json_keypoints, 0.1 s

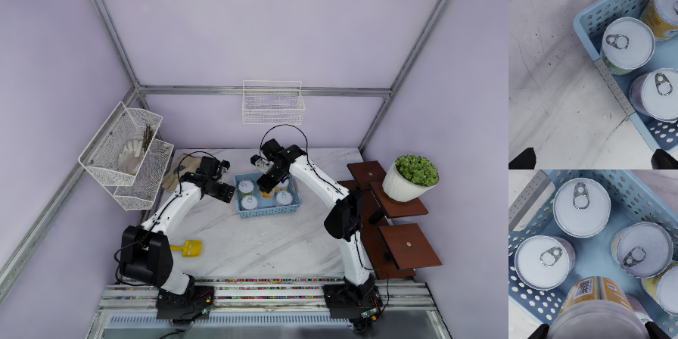R 394 0 165, 21 25 -95, 76 -65 0, 66. L 363 189 160, 44 -22 -87, -43 -90 1, 85. Camera -122 68 892, 63 -2 -77, -1 -100 1
{"right": {"points": [368.8, -30.4, 278.7, 361.3, 27.4, 165.4, 426.4, -28.3, 165.1]}, "left": {"points": [309.8, 215.4, 264.8, 339.9, 141.6, 160.9, 385.5, 236.0, 159.9]}}

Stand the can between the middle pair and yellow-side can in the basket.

{"right": {"points": [376.4, -27.6, 274.9, 372.6, 26.2, 161.6, 429.3, -20.4, 161.3]}, "left": {"points": [309.9, 215.6, 264.8, 340.2, 142.2, 160.8, 385.4, 236.0, 160.0]}}
